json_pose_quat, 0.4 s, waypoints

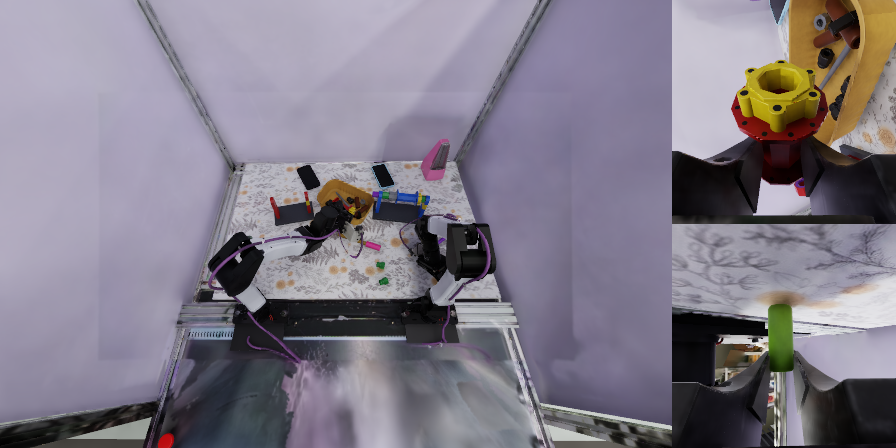R 112 -371 48, -48 -31 -82, 54 -84 0, 21. L 371 14 161, 75 -52 -40, -33 23 -91, 34. Camera -174 11 958, 51 2 -86, 1 -100 -2
{"right": {"position": [0.112, -0.371, 0.048], "rotation": [0.083, 0.915, 0.271, -0.287], "gripper": 0.021}, "left": {"position": [0.371, 0.014, 0.161], "rotation": [0.253, -0.390, 0.742, -0.484], "gripper": 0.034}}

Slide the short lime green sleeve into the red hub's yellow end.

{"right": {"position": [0.122, -0.352, 0.077], "rotation": [0.048, 0.926, 0.281, -0.245], "gripper": 0.000}, "left": {"gripper": 0.000}}
